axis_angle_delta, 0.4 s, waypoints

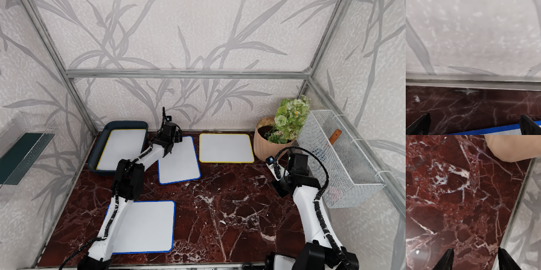R 301 -385 151, 51 -15 -85, 38 -84 38, 44. L 684 114 57, 88 4 -48, 4 -100 -1, 84. Camera -121 -34 888, 69 -3 -73, -2 -100 2

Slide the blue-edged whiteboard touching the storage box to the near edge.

right position: 0.0 0.0 0.0; rotation: 0.35 -0.94 -0.01 0.2; gripper: 4.5
left position: 1.9 1.8 -2.4; rotation: -0.01 -0.04 1.00 5.6; gripper: 8.5
